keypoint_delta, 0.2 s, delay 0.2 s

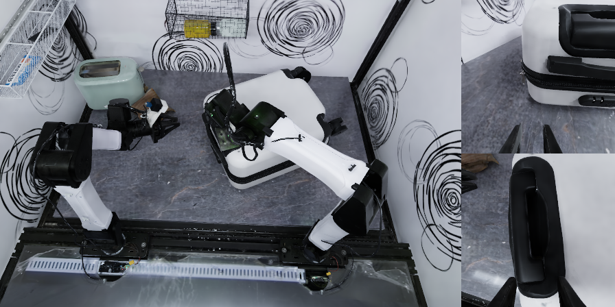R 14 644 443, -13 84 53, 95 -4 30, 44. L -182 761 576, 88 25 40, 42 -2 -91, 22. Camera 894, 1 86 51, 100 -2 0

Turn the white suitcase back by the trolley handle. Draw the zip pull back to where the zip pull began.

R497478492477481512483485522 L500500500502500496498500504
